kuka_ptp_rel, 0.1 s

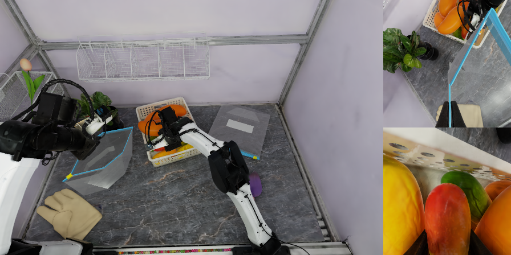R joints 36 137 118 -43 -7 -83, 461 51 61, 33 38 -86, 78 40 48, 48. L joints -17 77 105 -83 -4 31, 277 231 338, 56 -12 -82, -63 -70 -33, 1. Camera -121 -60 875, 63 -1 -77, -3 -100 -1

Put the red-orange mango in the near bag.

R: PTP_REL {A1 -0.01, A2 -0.07, A3 1.41, A4 -1.43, A5 -0.01, A6 -0.02}
R: GRIP(44.0)
L: GRIP(0.0)
